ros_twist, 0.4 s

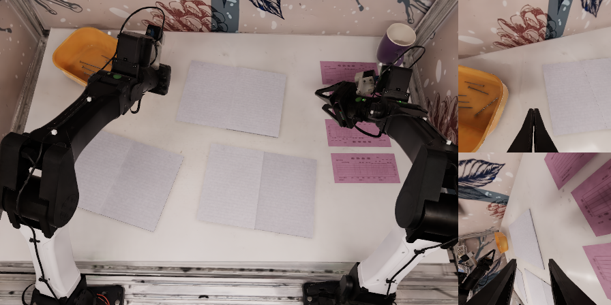R 471 -282 94, 55 57 -61, -35 -51 -79, 45. L 539 138 116, 67 -20 -72, -29 -96 0, 0. Camera -1 -3 854, 39 -4 -92, -2 -100 3

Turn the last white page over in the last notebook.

right_twist: {linear: {x: 0.052, y: 0.066, z: -0.010}, angular: {x: -0.04, y: 0.06, z: 0.42}}
right_gripper: {position: 0.046}
left_twist: {linear: {x: 0.000, y: 0.000, z: 0.000}, angular: {x: 0.00, y: 0.00, z: 0.00}}
left_gripper: {position: 0.000}
